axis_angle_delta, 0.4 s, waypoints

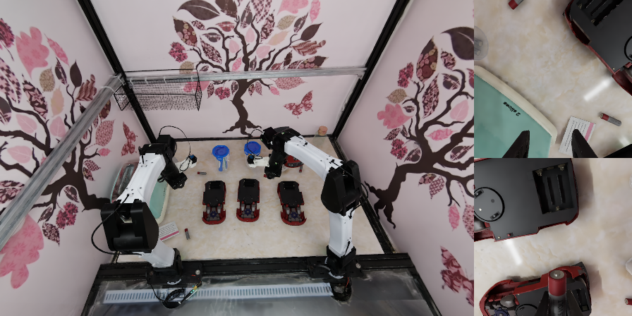R 347 -94 151, 4 13 -99, 95 -30 0, 13. L 310 304 181, 18 0 -98, -70 -70 -13, 40. Camera -150 49 860, 65 0 -76, -3 -100 -3

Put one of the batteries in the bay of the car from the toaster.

right position: 4.0 7.6 -4.2; rotation: 0.07 -0.10 0.99 10.3; gripper: 0.0
left position: 0.0 0.0 0.0; gripper: 3.9
